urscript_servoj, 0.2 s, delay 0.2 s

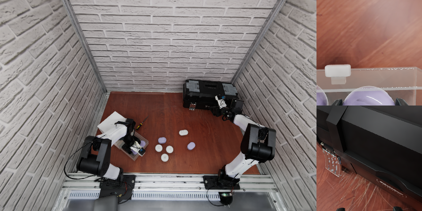R joints -16 98 61 -1 -36 -24, 468 -337 140, 76 38 -52, 44 -90 -1, 43. L joints -11 85 44 -58 15 117, 177 222 27, -20 -23 -95, -80 60 2, 50. Camera -121 81 877, 63 -1 -78, 0 -100 2
servoj([-0.2743, 1.7180, 1.0673, -0.0133, -0.6345, -0.4181]) # right
rq_move(129) # right
servoj([-0.1854, 1.4869, 0.7762, -1.0058, 0.2639, 2.0356]) # left
rq_move(111) # left

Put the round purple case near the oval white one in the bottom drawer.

rq_move(128) # right
servoj([-0.1803, 1.4868, 0.7757, -1.0317, 0.2767, 2.0441]) # left
rq_move(236) # left
